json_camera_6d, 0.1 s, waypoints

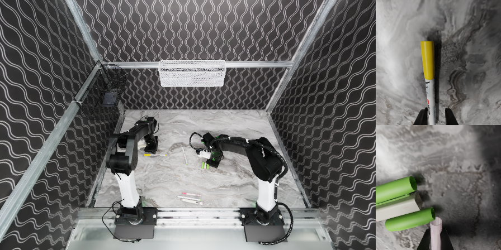R 154 239 947, 1 64 77, 49 -68 55, 10. L -211 162 973, 3 64 76, 0 -76 64, 21. Camera 899, -1 -63 -77
{"right": {"position": [0.154, 0.239, 0.947], "rotation": [-0.871, -0.373, 0.319, 0.491, -0.676, 0.550], "gripper": 0.010}, "left": {"position": [-0.211, 0.162, 0.973], "rotation": [-1.000, 0.018, 0.019, -0.001, -0.765, 0.644], "gripper": 0.021}}

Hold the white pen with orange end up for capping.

{"right": {"position": [0.154, 0.239, 0.946], "rotation": [-0.870, -0.376, 0.319, 0.493, -0.678, 0.545], "gripper": 0.000}, "left": {"position": [-0.152, 0.156, 0.930], "rotation": [-0.867, -0.370, 0.333, 0.497, -0.679, 0.541], "gripper": 0.021}}
